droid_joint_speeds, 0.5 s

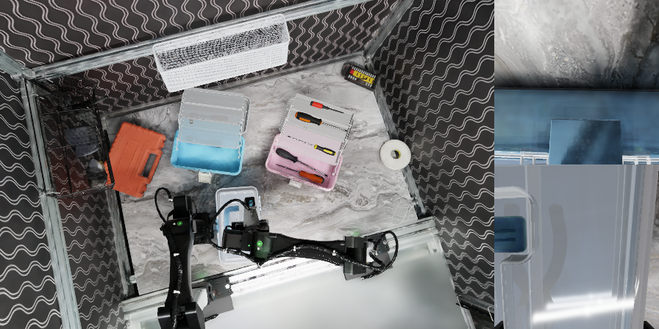R joints 69 118 104 -66 15 79, 194 87 127, 30 6 -95, -18 -98 -12, 77. L joints -7 85 56 -65 26 -85, 217 205 102, -9 -42 -90, 98 -19 -2, 19. Camera 212 85 1246, 17 -4 -98, -26 -97 0

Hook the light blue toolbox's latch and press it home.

[0.00, 0.00, 0.00, 0.00, 0.00, 0.00, 0.23, 0.19, 0.03, 0.08, -0.14, -0.01, 0.21, 0.81]
